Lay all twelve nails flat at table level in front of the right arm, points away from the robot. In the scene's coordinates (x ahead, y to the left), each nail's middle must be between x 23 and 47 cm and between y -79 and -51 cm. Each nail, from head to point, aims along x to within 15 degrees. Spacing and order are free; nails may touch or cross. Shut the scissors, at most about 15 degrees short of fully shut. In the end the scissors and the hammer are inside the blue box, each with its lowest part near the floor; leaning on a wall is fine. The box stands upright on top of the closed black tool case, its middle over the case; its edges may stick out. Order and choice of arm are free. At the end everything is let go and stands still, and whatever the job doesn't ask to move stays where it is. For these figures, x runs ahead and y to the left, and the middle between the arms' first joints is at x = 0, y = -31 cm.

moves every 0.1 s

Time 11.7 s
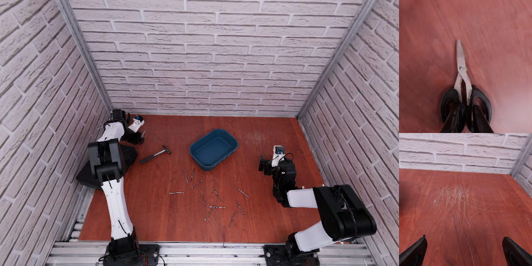C551 R598704374510538592599491493089 L423725413523590537592492463016

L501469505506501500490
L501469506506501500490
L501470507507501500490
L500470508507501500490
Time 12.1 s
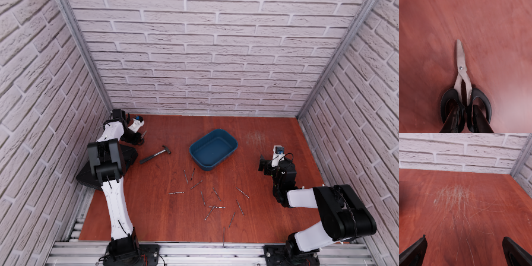C551 R598704374510538592599491493089 L423724410524591534592490463016

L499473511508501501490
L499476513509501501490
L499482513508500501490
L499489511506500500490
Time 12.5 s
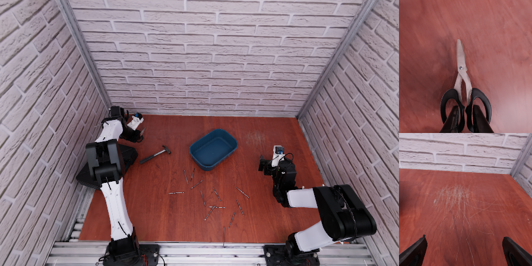C551 R598704374510538592599491493089 L423719411523590537592492462016

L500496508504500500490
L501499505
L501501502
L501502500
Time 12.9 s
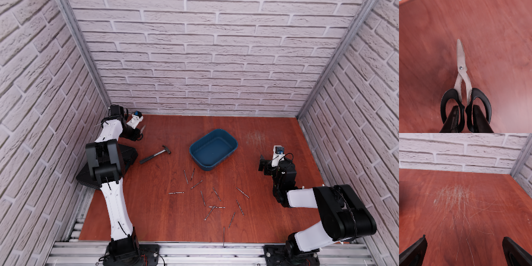C551 R598704374510538592599491493089 L423717414523588541592494462016

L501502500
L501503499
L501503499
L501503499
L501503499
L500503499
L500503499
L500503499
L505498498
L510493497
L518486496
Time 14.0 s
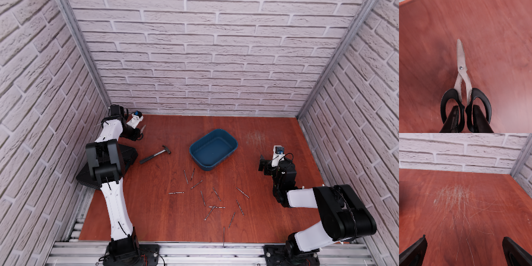C551 R598704374510538592599491493089 L423717414523588541592494462016

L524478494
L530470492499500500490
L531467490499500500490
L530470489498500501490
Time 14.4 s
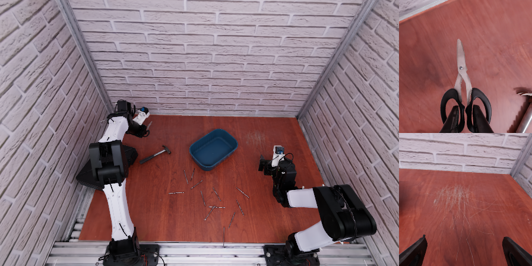C551 R598704374510538592599491493089 L434709414525587542591493459016

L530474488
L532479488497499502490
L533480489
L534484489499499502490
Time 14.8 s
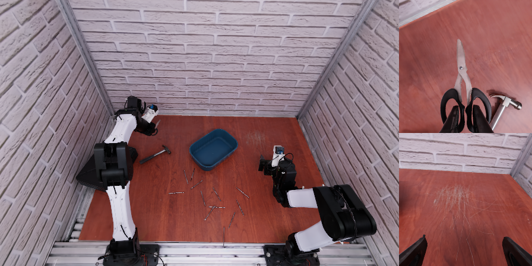C551 R598704374510538592599491493089 L447703412527588540590493457016

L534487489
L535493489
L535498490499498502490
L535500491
